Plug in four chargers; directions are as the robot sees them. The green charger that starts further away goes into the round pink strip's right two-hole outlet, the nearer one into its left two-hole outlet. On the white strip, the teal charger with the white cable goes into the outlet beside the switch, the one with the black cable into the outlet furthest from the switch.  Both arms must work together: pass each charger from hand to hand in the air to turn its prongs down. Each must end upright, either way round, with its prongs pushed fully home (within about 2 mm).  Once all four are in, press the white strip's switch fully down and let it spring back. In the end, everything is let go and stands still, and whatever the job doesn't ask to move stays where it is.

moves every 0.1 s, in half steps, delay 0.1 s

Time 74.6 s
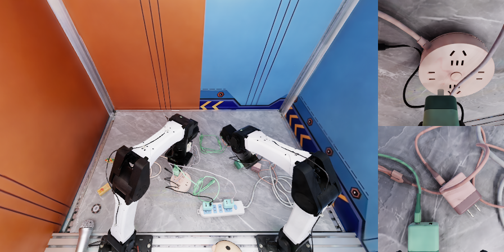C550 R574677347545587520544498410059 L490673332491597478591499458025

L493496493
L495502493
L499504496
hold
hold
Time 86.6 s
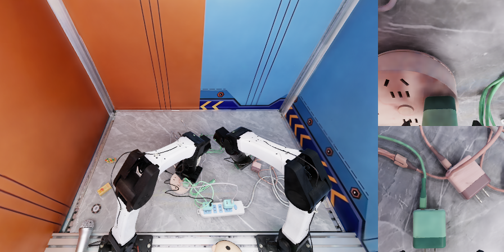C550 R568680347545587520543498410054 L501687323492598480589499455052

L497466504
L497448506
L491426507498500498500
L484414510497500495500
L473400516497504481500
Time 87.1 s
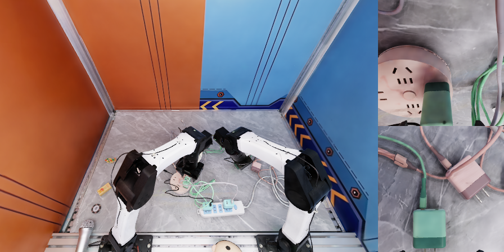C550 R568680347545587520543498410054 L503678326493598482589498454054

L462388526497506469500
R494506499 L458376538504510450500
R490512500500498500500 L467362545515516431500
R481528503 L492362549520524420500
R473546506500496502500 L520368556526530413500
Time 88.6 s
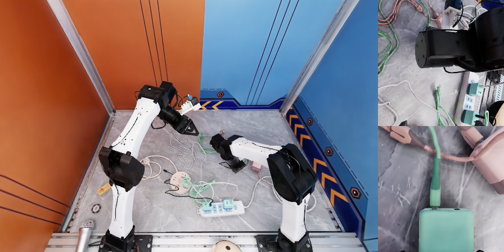C550 R565696350543588522545500411054 L510635355575565489534447422054

R509516493 L506476511509504483500
R511516494 L506478511506502485500
R509514495 L504482511504502486500
R504508499 L504484511504502488500
L503488509505502491500
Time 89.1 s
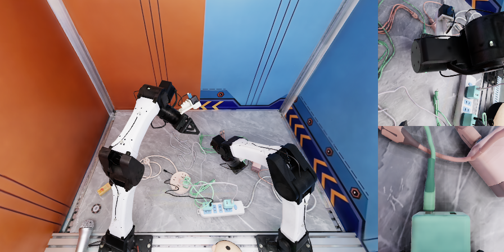C550 R566698350544588521545499411054 L510632356578561489530448421054

L503494505
hold
hold
L498504498
L498502498
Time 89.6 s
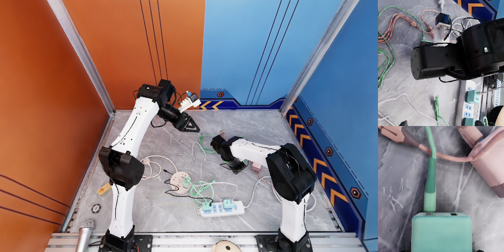C550 R566698350544588521545499411054 L511632357580559490528448419054

hold
L498496498
L498498498
L498498498
L498498498
L498496498
L498496498
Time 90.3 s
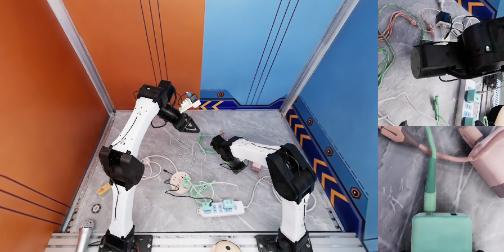C550 R566698350544588521545499411054 L511632357580559489528447420054

L498496498
L498496498
L498494498
L498494498
L498494498
L498494498
R502500500498500500460 L498496498
R502500500498500500460
R500500500500500500462
R500500500500500500462
R500500500500500500462 L500504502
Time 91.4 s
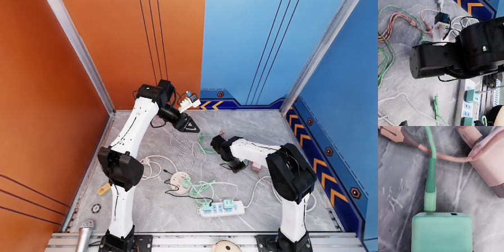C550 R566698350544588521545499411039 L511631356580559490528448419054

R500492500 L500504502
R500482500 L500504502
R498462500500496498490 L500504502
R495442503502494498490 L500504502
R487426506510480498490 L500504502
R483414507517468496490
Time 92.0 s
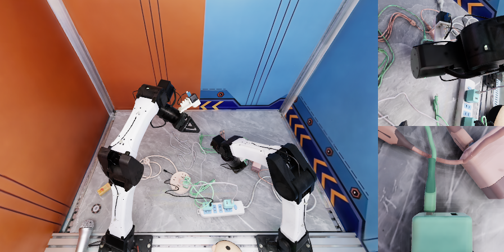C550 R566694349544587520548495413039 L510631356580559490528448419054

R477414507526450492490
R473426504529436484490
R471440508533428481490
R465442517537424481490
R460438526541424484490
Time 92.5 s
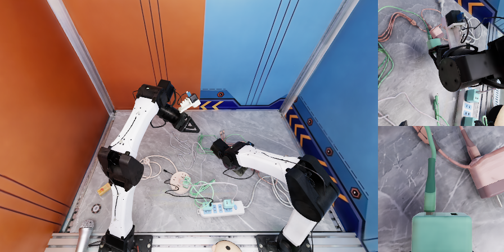C550 R564687344540582541576496435039 L510631356580559490529448419054

R455430531543422484490
R448426535545422487490
R446424532545422487490
R443422530546422489490
R439420529546420491490
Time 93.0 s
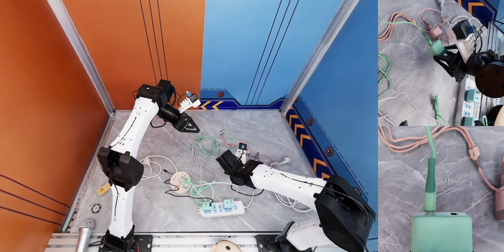C550 R560682343521572566597493477039 L510631356580559490529448419054

R435418526546420493490
R427416525545416495490
R426414523545416497490 L506506499496500501500
R424410519545414497490 L510510498491500503500
R429408517545414499490 L526522490485498506500
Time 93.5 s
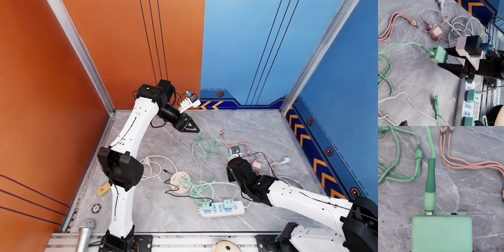C550 R554677343492562578596483523039 L510631356580559490529448419054

R427406513545412499490 L539534486476498509500
R426404509545410499490 L554548478468498509500
R425404503547408499490 L564560476462500510500
R425404499547408499490 L564566477460498512500
R426404493547408499490 L562564479458498512500
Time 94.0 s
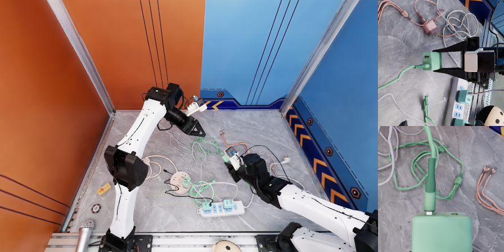C550 R548672343460556573573472562039 L519638352577561481531438427054

R429406489547412499490 L551550482466496511500
R432400492546418503490 L543534484472496508500
R440402497542434506490 L528518486479496505500
R450414498535448507490 L520510491485498504500
R462432496527464508490 L513508496490498502500
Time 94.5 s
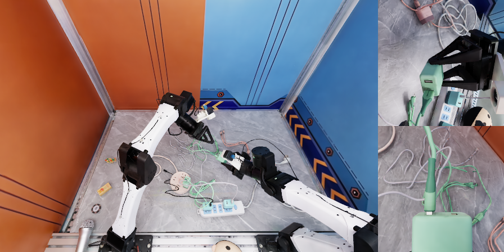C550 R541665342435549558543461581039 L525645350574562473535431437054

R472442500521476509490 L511506494492498501500
R479444505519486511490 L509506491492500501500
R480442509519490511490 L509506491492500501500
R482442511518492513490 L509502491494500501500
R482442513518492513490 L507502493
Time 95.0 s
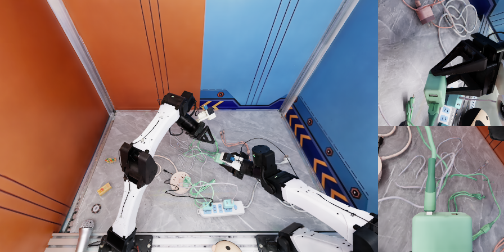C550 R539665340431549554536459584039 L526645350574562473536430438054

R484446512519494511490 L503502496
R488456510515496510490
R493470507511498508490
R497480506507498505490
R499488504
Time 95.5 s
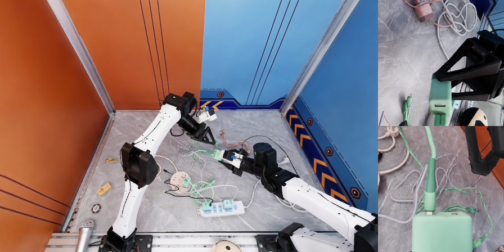C550 R537659342427542554536456582039 L526646349573562472536429440054

R502492502
hold
hold
hold
L505502497
L507508493498500500500
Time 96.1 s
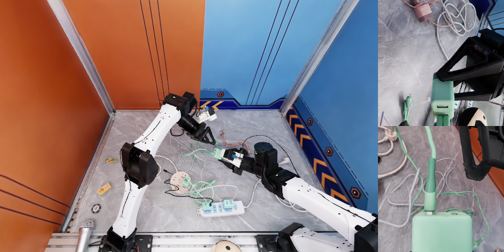C550 R537658342427541555536455582039 L527646349574561471536429440054

L514520486496500499500
L522528477494500501500
L531522472
L532500475507500497500
L529482480511498494500
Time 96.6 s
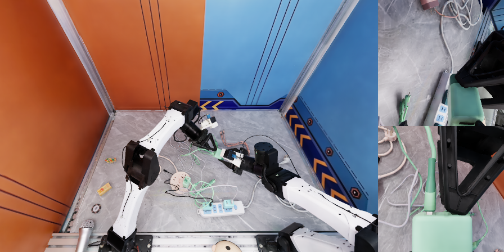C550 R538659342428542555536456582039 L529656346572561466540425447054

R496496499 L529480482513500494500
R496496499 L529484482511502494500
R494496499 L529490480511502496500
R492494499 L532492479511504496500
R490492497 L534494475509504495500
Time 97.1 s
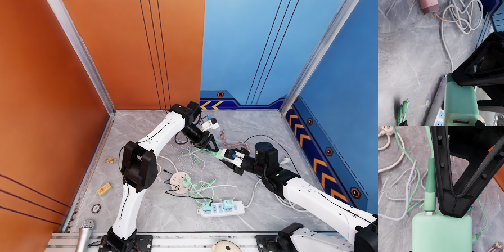C550 R539660343429544556537456582039 L531656346573561469540425447054

R490490498504496503490 L532494477511506496500
R494498497 L516490486509502497500
L507484495509500497500
L503482494509500497500
L503482492509500497500
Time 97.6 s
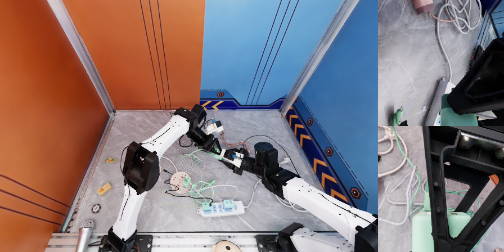C550 R537658342427541554536455582039 L535658343573560468538425446054

L501482492508500499500
L502482490508500499500
L501482492508502499500
R504502503 L501484494506500499500
R505502505 L498492498
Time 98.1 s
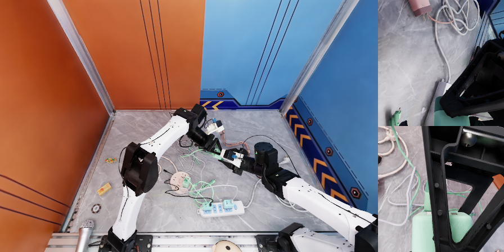C550 R537658342427541554535455582039 L536656342574560469536426443054

R505502505
R504502503 L495504503
R504504503 L497506504
R504504501 L497506504
R504504501 L497506504
R502504500 L498506502
L498504502
L498504502
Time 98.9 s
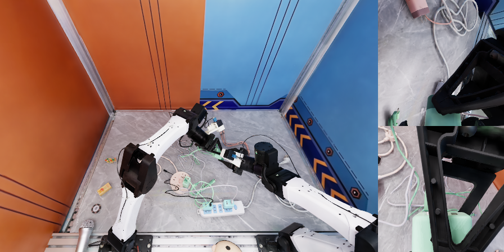C550 R537658342427541554536455582039 L536656342574560470537427443054

hold
hold
L500502500500500502460
L500502500500500502460
L500502500500500500463
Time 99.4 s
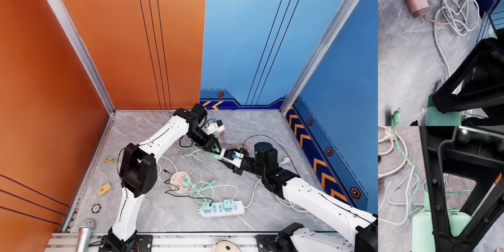C550 R537659342427542555536456582039 L536656342574561470537427443025

L498502502500500502476
L498502502500500502476
L500502500500502502476
R498498500502500500522
R498498500502500500522
R500502500500500500520 L500504500
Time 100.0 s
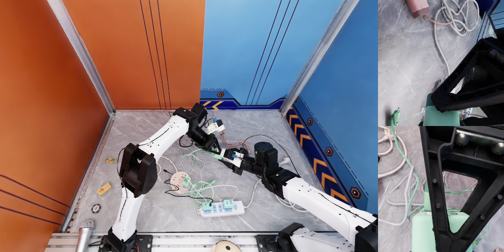C550 R537658342428541555537455581059 L535655342573562470538427443025

R502504498 L504502503
R501506496 L505502505
R499506496 L505504505
R505502491 L506504503
R514498488 L506500501
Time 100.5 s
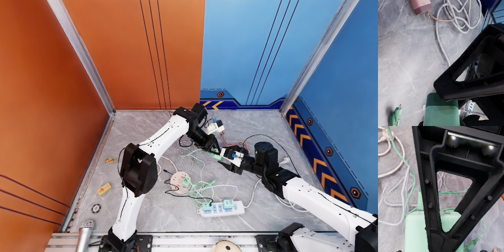C550 R537658343428541556537455581059 L535656342572562469539428443025

R529490472 L502498500
R545488460496500497500 L498494500500498498490
R558494450484504498460 L475500494500496512490
R563510443470508497460 L452504485500494524490
R561536443448514496460 L413510474499488546490
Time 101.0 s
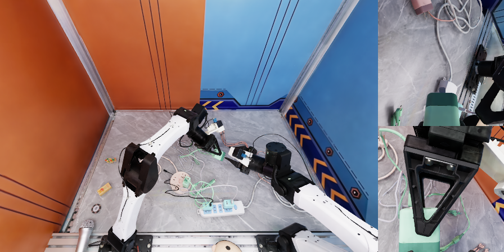C550 R547649338430538560542455579014 L533658342569566469542429444025

R557546444431518500479 L380512467501484561490
R557544448421524502492 L352506461503482573490
R557544448415528503500 L339502457504480580490
R555546442410532504500 L335504456503480583490
R556548438408532506500 L329512452503478587490
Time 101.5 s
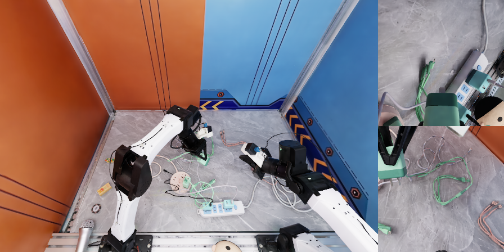C550 R558649333440558554558486580000 L512661336540588475571453447025

R555552434406534508500 L335520454503476585490
R555552432406534508500 L343524458504476582490
R542552425407532510500 L371530468502480569490
R533550420407532510500 L396538476499482561490
R512556411407532512500 L428550483499484548490
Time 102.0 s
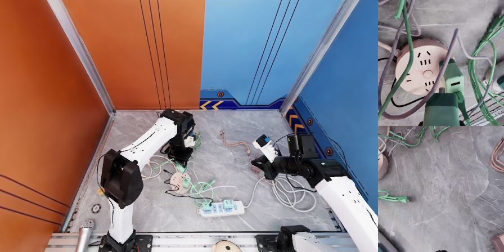C550 R568654328448576539575518564000 L493667332508597478586482453025

R498558407409532512500 L448558486500486538490
R489560403409534510500 L463558490501490531490
R484560405410536508500 L472554496502492525490
R478562406414536509500 L480538497501494520490
R478566406416536507500 L483528493499494518490
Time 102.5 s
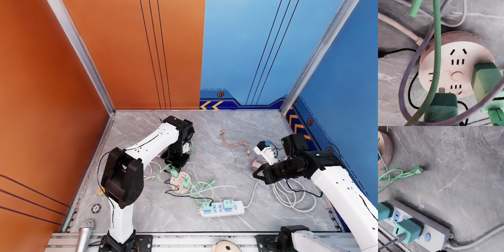C550 R567661318449585514583545533000 L488676331496598478590494457025

R472574405424530505500 L481518491498496516490
R466580406435522504500 L480512487498496514490
R457582412451514505500 L478510484498496514490
R451582424467510505500 L478510484496496514490
R451572436479506505500 L478508483496496514490
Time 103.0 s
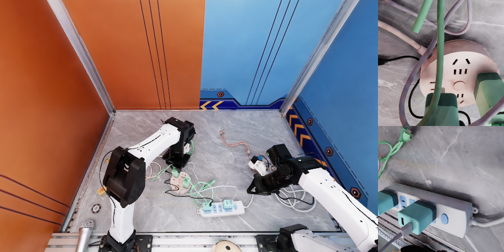C550 R561675304449586495586551507000 L488678332495598479590495457025

R454564446487506504500 L482504485496498512490
R465550462489506504500 L486502488497498510490
R479542468490506502500 L491498491497498506490
R491528478490506500500 L493498493
R499522478490502498500 L497498495
